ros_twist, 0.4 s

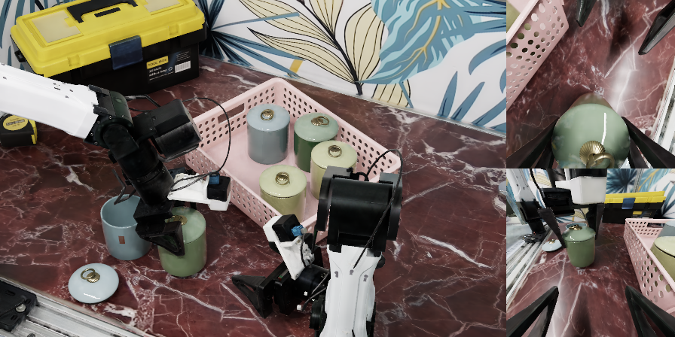R 203 -100 63, 21 95 -21, 97 -22 -2, 89. L 203 31 80, 11 -37 -92, -97 -24 -2, 79. Camera -595 -475 1060, 67 32 -67, 42 -91 -1

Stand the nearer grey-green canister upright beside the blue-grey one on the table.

right_twist: {linear: {x: 0.000, y: 0.000, z: 0.000}, angular: {x: 0.00, y: 0.00, z: 0.00}}
right_gripper: {position: 0.089}
left_twist: {linear: {x: 0.000, y: 0.001, z: 0.001}, angular: {x: -0.01, y: -0.01, z: 0.01}}
left_gripper: {position: 0.043}
